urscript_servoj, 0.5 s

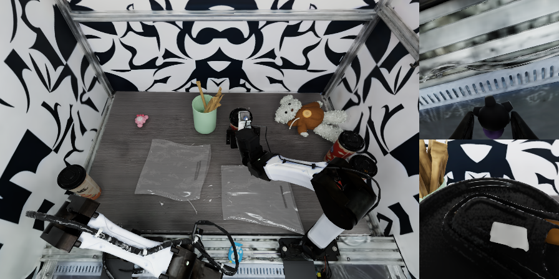R joints 39 99 52 23 32 11, 422 -79 145, 93 7 -36, 9 -100 4, 76. L joints -109 79 49 -60 1 -92, -69 108 61, -1 2 -100, -28 -96 -1, 35. Camera -87 41 854, 54 0 -84, 1 -100 0
servoj([0.6800, 1.7318, 0.9086, 0.3932, 0.5587, 0.1989]) # right
rq_move(36) # right
servoj([-1.8959, 1.3831, 0.8586, -1.0429, 0.0125, -1.6063]) # left
rq_move(153) # left

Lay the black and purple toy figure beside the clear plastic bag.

servoj([0.6838, 1.7187, 0.9182, 0.3908, 0.5692, 0.2076]) # right
servoj([-1.9011, 1.3779, 0.8607, -1.0462, 0.0069, -1.6125]) # left
rq_move(187) # left
